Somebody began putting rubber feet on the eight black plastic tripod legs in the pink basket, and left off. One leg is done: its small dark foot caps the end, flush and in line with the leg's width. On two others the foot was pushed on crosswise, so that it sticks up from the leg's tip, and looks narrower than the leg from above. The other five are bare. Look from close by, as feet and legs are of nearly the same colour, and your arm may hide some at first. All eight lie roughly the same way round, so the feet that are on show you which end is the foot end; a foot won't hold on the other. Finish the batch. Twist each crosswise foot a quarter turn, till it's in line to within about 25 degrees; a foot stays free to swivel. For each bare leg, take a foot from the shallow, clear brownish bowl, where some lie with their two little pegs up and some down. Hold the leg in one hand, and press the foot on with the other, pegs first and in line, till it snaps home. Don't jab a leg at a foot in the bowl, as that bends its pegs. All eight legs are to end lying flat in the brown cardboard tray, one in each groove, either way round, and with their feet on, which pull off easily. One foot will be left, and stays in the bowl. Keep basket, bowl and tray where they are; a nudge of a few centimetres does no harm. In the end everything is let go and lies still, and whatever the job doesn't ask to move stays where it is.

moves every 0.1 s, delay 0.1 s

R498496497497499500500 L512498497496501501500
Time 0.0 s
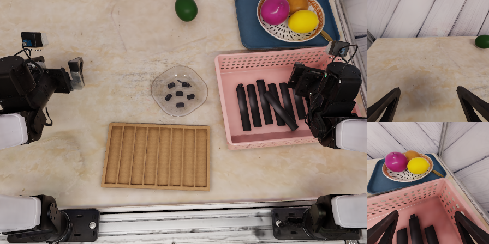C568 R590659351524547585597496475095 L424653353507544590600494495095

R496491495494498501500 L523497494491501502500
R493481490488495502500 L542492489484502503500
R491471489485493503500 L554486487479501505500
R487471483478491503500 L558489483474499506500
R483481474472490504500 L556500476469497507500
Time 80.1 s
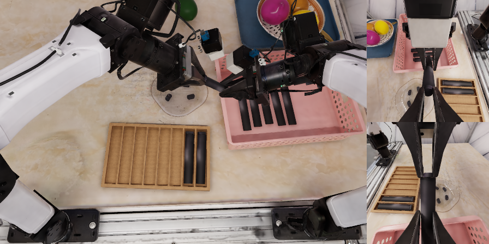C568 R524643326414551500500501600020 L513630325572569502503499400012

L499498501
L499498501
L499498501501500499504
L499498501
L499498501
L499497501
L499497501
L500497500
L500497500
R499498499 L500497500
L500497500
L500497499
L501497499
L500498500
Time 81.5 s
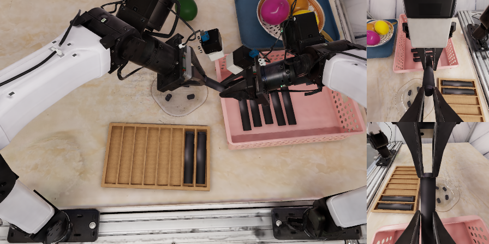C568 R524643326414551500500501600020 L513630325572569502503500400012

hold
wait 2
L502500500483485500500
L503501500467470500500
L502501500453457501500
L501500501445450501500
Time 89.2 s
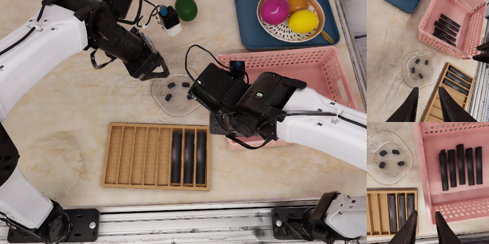C568 R531649310505595532600497496031 L491639337558581506545474415032

R553492526499489503500 L507507500503503501490
R551492528500489504500 L514514500506506502490
R550492529502488505500 L527528499511512505494
R548491531503488505500 L536543497515517508500
R548492532503487505500 L541556497517519510500
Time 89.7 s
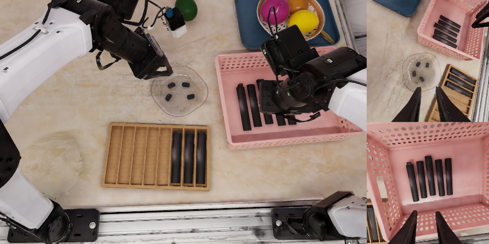C568 R557649320506596527600495497031 L495641337558581509541480411023

R548492534504487504500 L539563500518518510500
R537510532505487504500 L529561504514512507500
R526526531506488504500 L522557507511507504500
R509542523507489504500 L513549508507503502500
R500550518507491504500 L508542507505501501500
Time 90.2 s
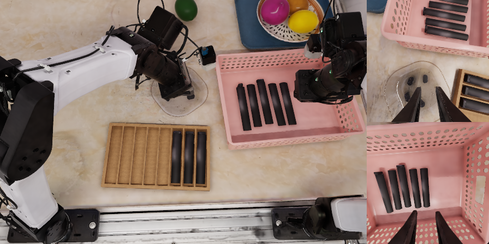C568 R577653328504597524600495501031 L507659335552585509525495403023

R496541518508494504500 L506532504504501501500
R496529523510496504500 L505525502503501501500
R497514525512497504500 L504519500502501502500
R498508523511498504500 L503517498
R498501519509498503500 L501516496
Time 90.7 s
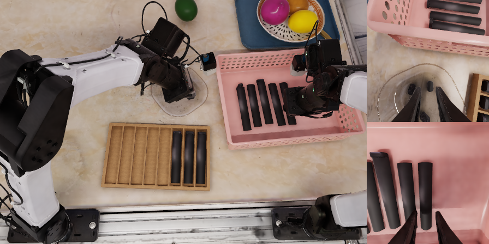C568 R577673327502597522600496507031 L509668338553584513525499403023

R498498517508498503500 L501516495
R498496513507498503500 L500516495499501503500
R498496511505498503500 L500516494499501503500
R498495510505499503500 L499514494
R498495510505499503500 L499509496
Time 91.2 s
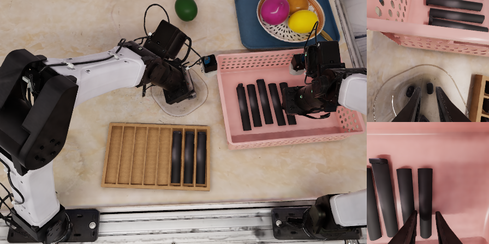C568 R577674330502597526600496507031 L509670337552585513525499403023

R498495509504499503500 L500503500
R498496507503499502500
R499496505
R499497503
R500497503
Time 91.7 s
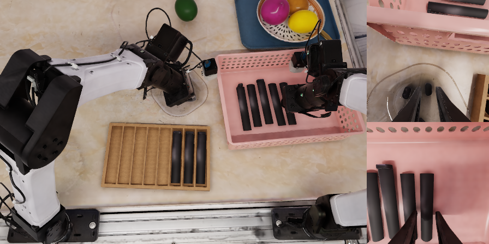C568 R576674331499596528600499508031 L509672337551585512525499403023

R500497502
R500497502
R500497502
R500498502
R500498501
hold
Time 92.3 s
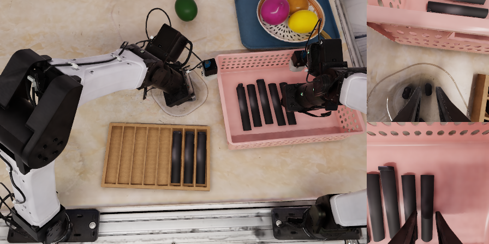C568 R576673332499596529600499509031 L509672337551585512524499403023

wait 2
R500502500 L500502500
R500505500 L500505501
R500507500 L500507501
R500510500 L501508501
R500512498 L500507501
R500515496 L500507501
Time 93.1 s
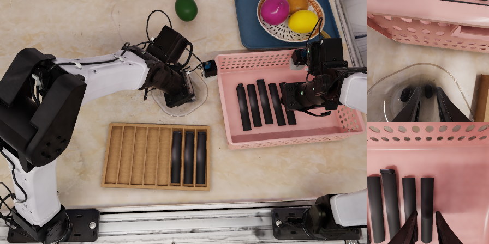C568 R576673333499595531600499509031 L509674337551585512524499403023

R500516494 L500505500
R500515493497501500500 L500503500
R500513493497501500500 L500502500
R500512493497501500500 L499502499
R500512492497501500500 L499502499
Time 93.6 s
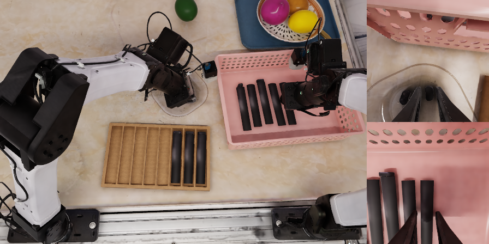C568 R576674334498595532600499508031 L509675337551585512524499403023

R500512491496501500500 L499502499
R500510492496500500500 L499502499
R500506496 L499502499
R500502498 L498502499
R500502498 L499502499
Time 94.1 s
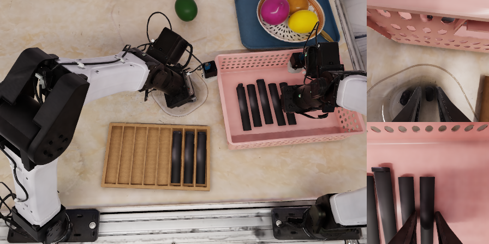C568 R576676333499595530600499508031 L510675338551585513524500403023

R500502498 L499502499
R500502498 L498502499
R500502498 L498502499
R500502498 L499502499
R500502498499500500493 L499502498
R500502498499500500493 L499502498
R500502498499500500472 L499502499500500500477
R500502497499500500476 L499502499500500500477
R500502497499500500481 L498502497499500501490
R501502497499500500481 L498502497499500501491
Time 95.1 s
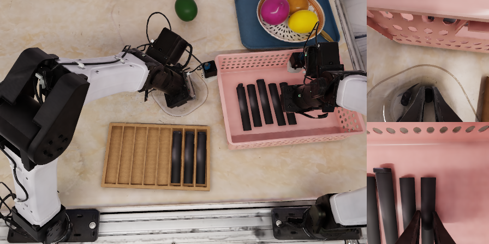C568 R576676333498595530600500508020 L510675338552584514524501403011

R500502497499500500481 L498502497499500501491
R500502497 L498502497
R500489497502500500490 L498491497
R500477498504500500490 L498481497
R495454498509500500490 L494462497497496499491
R490434502515500500490 L491444499495492496491
R480433506518489505490 L491426502495488492491
R471443507517476509490 L493414506496484488491
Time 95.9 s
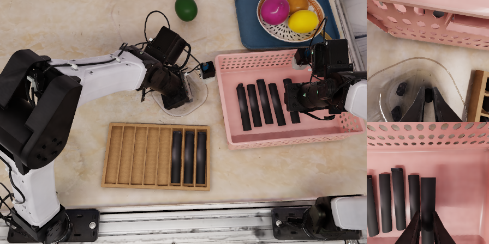C568 R575669331498594535600499508020 L507673335549587510526496403010

R460459507515465513490 L495417507495479485491
R450467506516457515490 L495426504492476483491
R443467507518453516490 L497438502489471481491
R439464509521452517490 L497447500486468480491
R437462511523451518490 L497451499485465479491
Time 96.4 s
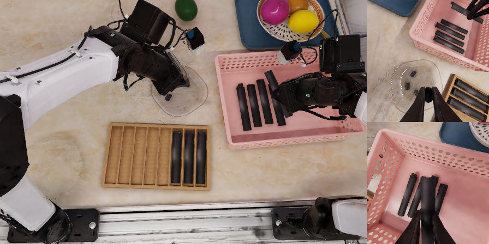C568 R561657331467586540588512547020 L504649336558580517550482415010

R435462512523450519490 L499449502486464477491
R433461511524449520490 L499446505488463476491
R434461508524449520490 L499444507489462476491
R436461505524450521490 L499444508489462476491
R438461502523451521490 L498445509490461476491
